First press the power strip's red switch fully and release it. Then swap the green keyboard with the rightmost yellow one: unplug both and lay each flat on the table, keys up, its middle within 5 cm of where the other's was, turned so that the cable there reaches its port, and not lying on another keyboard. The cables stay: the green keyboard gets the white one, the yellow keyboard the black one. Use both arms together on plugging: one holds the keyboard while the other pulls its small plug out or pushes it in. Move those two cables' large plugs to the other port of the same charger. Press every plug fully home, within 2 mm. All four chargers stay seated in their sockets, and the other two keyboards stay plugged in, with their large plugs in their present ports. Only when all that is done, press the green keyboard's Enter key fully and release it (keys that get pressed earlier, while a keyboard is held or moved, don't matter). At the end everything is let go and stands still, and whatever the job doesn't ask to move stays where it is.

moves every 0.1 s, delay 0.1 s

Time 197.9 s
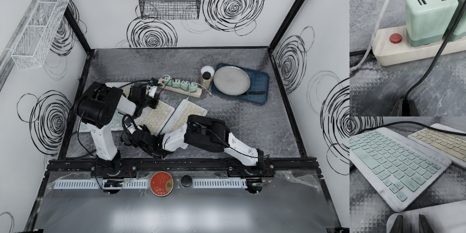C563 R447710337431540560566501575021 L479708389543560567585499447008

R507516499499499494500 L495507499
R507516499499499494500 L495507500
R508516499499499494500 L496507501
R508516499499499494500 L496507501
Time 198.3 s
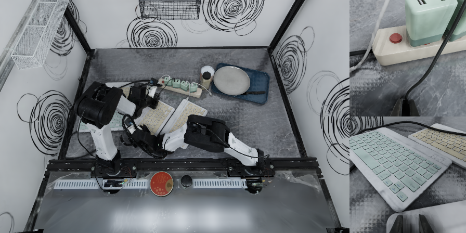C563 R447710336431540560566500575021 L479708388543560568585499447008

R507516499499499494500 L496507501
R508516499499500494500 L495507501
R507516499499500494500 L496507501
R507516499499499494500 L496507500
R507516499499499494500 L496507500
R507516499498499494500 L497506500
R507516499498500494500 L497506500
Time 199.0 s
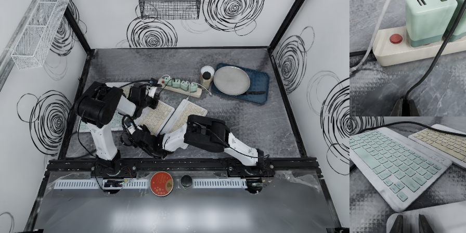C563 R447710336431540560566499575021 L479708389543559568585499447008

R508516499498500494500 L497506500
R508516499498500494500 L497506500
R508516499498500494500 L496506500
R507516499498500494500 L497506500
R507516499498500494500 L497506500
R507516499498500494500 L497506500
R507516499498500494500 L497506500
R510522498497499492500 L498504501
R513529497497499490500 L501501503499500501492
R516535496496498488500 L502499505
R518540495495498486500 L504497507499500500492
R521541499496499486500 L505497510499500501492
R524541504496500485500 L506497513498500502492
R526540508497502485500 L507497515498500502492
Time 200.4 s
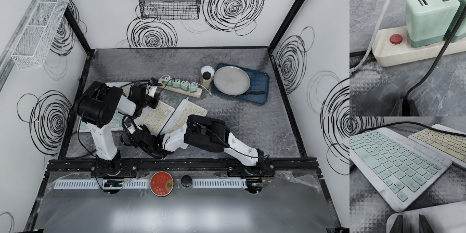C563 R447710336431540560566500576021 L480708389543561567585499447008

R528539512497503485500 L507496516498500503492
R529539513497503484500 L507495516498500503492
R530539514497503484500 L507495516498499503492
R531539516497503484500 L506496513
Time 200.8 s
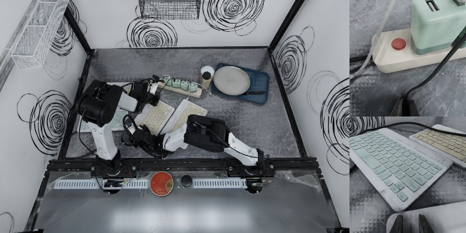C563 R447710337430539560565501576021 L480709392541565564585499448008

R532539517497503484500 L505495510
R533540519497504483500 L505495507
R534539521497505483500 L505495508
R529533519497504486500 L505495507
